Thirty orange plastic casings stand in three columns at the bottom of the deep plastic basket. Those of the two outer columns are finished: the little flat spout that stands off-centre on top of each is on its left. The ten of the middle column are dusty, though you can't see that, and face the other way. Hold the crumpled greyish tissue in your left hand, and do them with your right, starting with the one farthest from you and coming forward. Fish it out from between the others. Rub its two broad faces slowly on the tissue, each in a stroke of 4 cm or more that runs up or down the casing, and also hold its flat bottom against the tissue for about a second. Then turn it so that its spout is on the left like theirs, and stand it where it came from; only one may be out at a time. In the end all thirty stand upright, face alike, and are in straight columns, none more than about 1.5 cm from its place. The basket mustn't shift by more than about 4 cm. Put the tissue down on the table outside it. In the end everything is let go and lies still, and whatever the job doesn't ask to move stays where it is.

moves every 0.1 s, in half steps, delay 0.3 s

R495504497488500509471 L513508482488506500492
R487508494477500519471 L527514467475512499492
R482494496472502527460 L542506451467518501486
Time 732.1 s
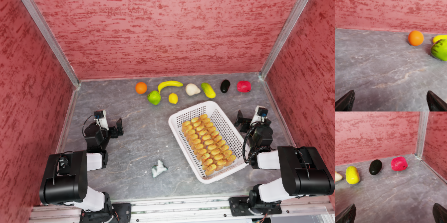C556 R593690376513515598599506486091 L428699374505532595600490498091

R474482500470502533472 L554500442464526501490
R469490497464502539469 L559502438460528504493
R469502493458504542482 L559510435455530505500
R463508487455504543491 L559516431454530507500
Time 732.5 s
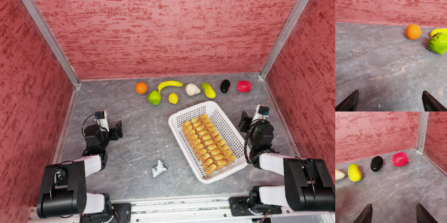C556 R591687376511524596598514486037 L432698369509541591599490494074

R460506485453506542500 L557516427453530508500
R456502485453508542500 L556516424454530510500
R454498483456508541500 L553510425456530511500
R452496482457510539500 L550506425459530513500
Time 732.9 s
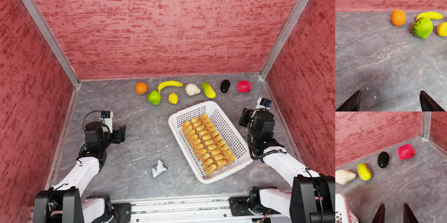C556 R586684376506542591594529480020 L440696361519556580598491483072

R450502481454512537500 L550504425461530514500
R448504482452514536500 L548502426462528516500
R448504482453516535500 L544502428463528518500
R447504479452518532500 L538500430466526521500
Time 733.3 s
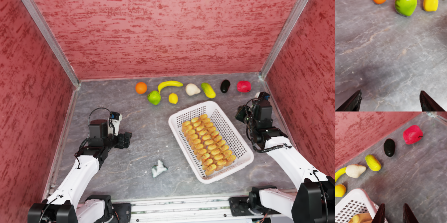C556 R579681376499558581586542471020 L448696352526571565595492471072

R445504478452520529500 L536502430466526521500
R444504477451522526500 L534506429467526524500
R444504477450524524500 L533510431467524524500
R443508474450526521500 L530510432467524527500
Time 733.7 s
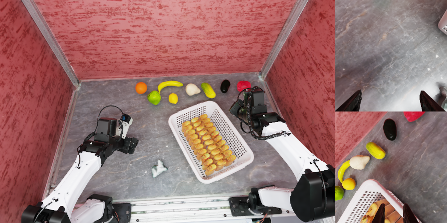C556 R570680376494573568577547457020 L457695343529582550590494458072

R441510473449526518500 L529506433467524527500
R441512471447528514500 L528504435470524526500
R441512471446528512500 L525504436472522527500
R439514470446530507500 L525508436472522527500
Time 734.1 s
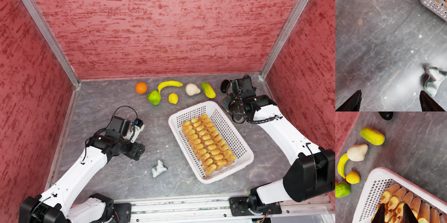C556 R559679376490585551567544440020 L465696334526591533583496445072

R441518466445530502500 L525508436472522530500
R439520462445532497500 L524506437474520531500
R440522461446534493500 L523504439477520530500
R449528464450530490500 L518510448479516527500
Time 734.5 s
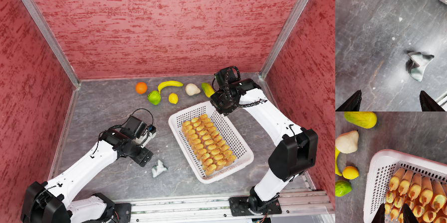C556 R548680376490594532557532424020 L472697326519597517574497433072

R463532465458526488500 L510516457483512525500
R478534468462522489500 L503518464484508523500
R488526467470518488500 L499512471489506519500
R495522474476512490500 L495510481492502514500
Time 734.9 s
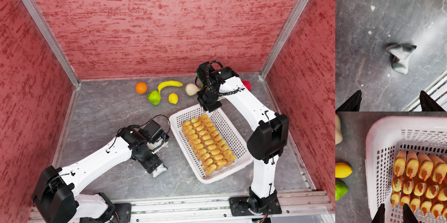C556 R536684377493599515547516413020 L479699319510599507565499424072

R501522475482508491500 L491508485494500510500
R504522479485506491500 L487510487494500510500
R503522483486504492500 L487514487494500510500
R502526485486502492500 L487516487494500510500
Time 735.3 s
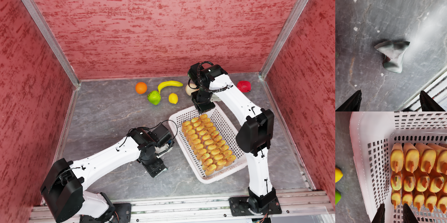C556 R533688375496600506542507409020 L480701317505600503562499422072

R501526487488502493500 L487518487494500510500
R501520487490502494500 L487520487494500510500
R501514487491500495500 L487516487494500510500
R501512487491500495500 L487510487495500509500
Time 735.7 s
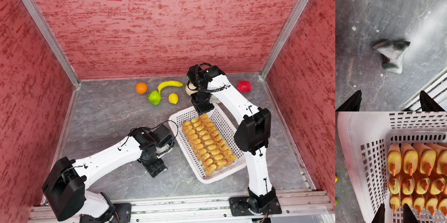C556 R533691375498600503541504409020 L480703317504600502562499422072

R501512487491500495500 L487508487495500509500
R502512485493500493500 L485506486496500507500
R502512485493500493500 L485506486496500507500
R504512486493500493500 L487506487496500507500
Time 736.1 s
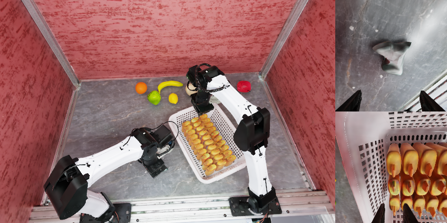C556 R533691375497600503540503409020 L480704316503600501562499422072

R506510487493500493500 L489502491497498505500
R506508490494500494500 L493500493
R507502493 L493500496
R505496496 L495500497
R504496500
